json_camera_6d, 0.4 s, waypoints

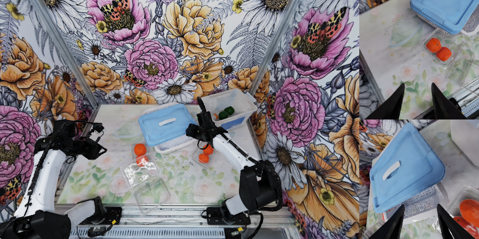R 69 72 863, -35 4 94, 89 34 32, 61. L -378 138 740, 26 20 94, 86 39 -32, 51. Camera 867, 1 -64 -76
{"right": {"position": [0.069, 0.072, 0.863], "rotation": [0.304, -0.940, 0.157, 0.886, 0.339, 0.315], "gripper": 0.061}, "left": {"position": [-0.378, 0.138, 0.740], "rotation": [0.438, -0.896, 0.073, 0.860, 0.394, -0.323], "gripper": 0.051}}

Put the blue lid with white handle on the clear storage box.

{"right": {"position": [0.004, 0.084, 0.837], "rotation": [0.795, -0.549, 0.259, 0.533, 0.835, 0.135], "gripper": 0.060}, "left": {"position": [-0.378, 0.138, 0.740], "rotation": [0.438, -0.896, 0.074, 0.861, 0.394, -0.323], "gripper": 0.052}}
